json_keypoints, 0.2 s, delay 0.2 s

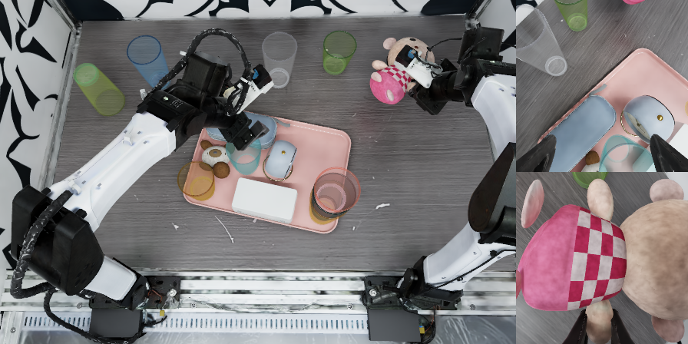R 448 -340 112, 45 21 -87, 75 -61 24, 18. L 359 39 172, 34 -55 -77, -84 -54 1, 89. Camera 2 1 873, 31 3 -95, 0 -100 -3
{"right": {"points": [393.6, -365.5, 215.7, 433.9, -328.6, 107.3, 462.1, -351.6, 116.4]}, "left": {"points": [317.9, 104.8, 263.5, 312.9, 9.9, 172.1, 404.9, 68.8, 171.2]}}

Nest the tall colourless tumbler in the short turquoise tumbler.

{"right": {"points": [356.4, -338.6, 239.6, 385.1, -289.2, 132.9, 413.3, -301.7, 139.3]}, "left": {"points": [366.2, 99.1, 272.3, 377.8, -5.0, 191.9, 464.2, 63.0, 191.5]}}
